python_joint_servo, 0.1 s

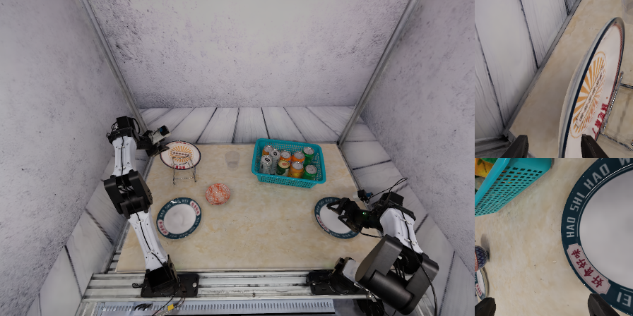R joints -40 68 41 -54 -45 -2, 229 -339 127, 54 47 -70, -34 -64 -69, 76. L joints 21 132 131 -59 41 79, 547 402 213, 60 -47 -65, -79 -47 -39, 44. Camera -139 55 875, 67 0 -75, -1 -100 -1
right.servo_j([-0.690, 1.188, 0.710, -0.946, -0.788, -0.043])
right.gripper.move(0.076)
left.servo_j([0.369, 2.300, 2.295, -1.029, 0.711, 1.374])
left.gripper.move(0.044)

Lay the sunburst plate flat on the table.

right.servo_j([-0.509, 1.253, 0.824, -0.859, -0.678, 0.015])
right.gripper.move(0.077)
left.servo_j([0.366, 2.313, 2.282, -1.027, 0.697, 1.370])
left.gripper.move(0.000)
